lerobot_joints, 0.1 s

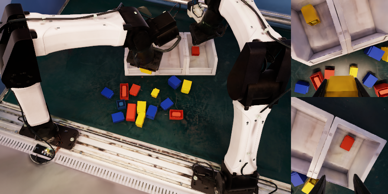R joints 22 129 122 -68 0 -19, 461 -126 132, 22 9 -97, 64 -77 7, 41. L joints -47 107 89 -57 -13 -44, 302 33 133, 33 0 -95, -2 -100 0, 42. Camera -87 -78 699, 42 13 -90, 28 -96 -1
{"right_j1.pos": 21.6, "right_j2.pos": 129.2, "right_j3.pos": 122.3, "right_j4.pos": -67.9, "right_j5.pos": -0.3, "right_j6.pos": -19.3, "right_grip.pos": 43, "left_j1.pos": -46.7, "left_j2.pos": 107.3, "left_j3.pos": 88.7, "left_j4.pos": -57.0, "left_j5.pos": -13.1, "left_j6.pos": -43.9, "left_grip.pos": 43}

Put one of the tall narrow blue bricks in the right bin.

{"right_j1.pos": 22.6, "right_j2.pos": 125.5, "right_j3.pos": 118.6, "right_j4.pos": -68.1, "right_j5.pos": -2.3, "right_j6.pos": -26.3, "right_grip.pos": 42, "left_j1.pos": -42.2, "left_j2.pos": 109.9, "left_j3.pos": 93.8, "left_j4.pos": -59.2, "left_j5.pos": -12.3, "left_j6.pos": -42.8, "left_grip.pos": 0}
